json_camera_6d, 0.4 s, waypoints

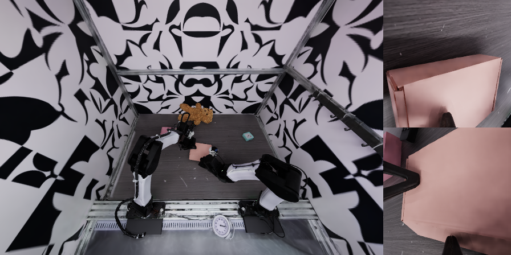R 69 218 802, -39 -11 91, 79 47 40, 0. L 25 143 841, 60 45 65, 79 -27 -55, 0. Camera 802, 0 -62 -78
{"right": {"position": [0.069, 0.218, 0.802], "rotation": [0.472, -0.876, 0.099, 0.789, 0.470, 0.396], "gripper": 0.000}, "left": {"position": [0.025, 0.143, 0.841], "rotation": [0.072, -0.849, 0.523, 0.794, -0.269, -0.545], "gripper": 0.000}}

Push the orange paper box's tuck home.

{"right": {"position": [0.072, 0.217, 0.818], "rotation": [0.484, -0.874, 0.052, 0.797, 0.465, 0.385], "gripper": 0.000}, "left": {"position": [0.020, 0.149, 0.846], "rotation": [0.067, -0.844, 0.532, 0.815, -0.261, -0.517], "gripper": 0.000}}
